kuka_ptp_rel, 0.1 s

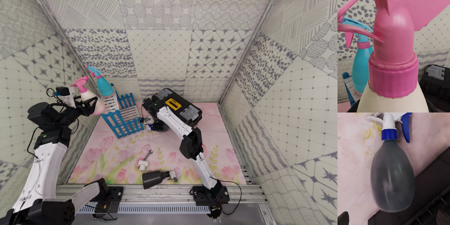R joints 42 135 139 -81 13 -52, 397 3 146, 30 -2 -95, 95 4 30, 93. L joints 21 64 64 -2 38 1, 371 341 410, 96 -29 -2, -29 -96 2, 63. Camera -47 -60 802, 64 -1 -77, 0 -100 0

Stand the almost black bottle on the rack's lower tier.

R: PTP_REL {A1 0.05, A2 0.11, A3 0.26, A4 -0.05, A5 0.10, A6 0.09}
R: GRIP(93.6)
L: PTP_REL {A1 -0.07, A2 0.03, A3 -0.08, A4 0.16, A5 -0.13, A6 0.07}
L: GRIP(22.1)
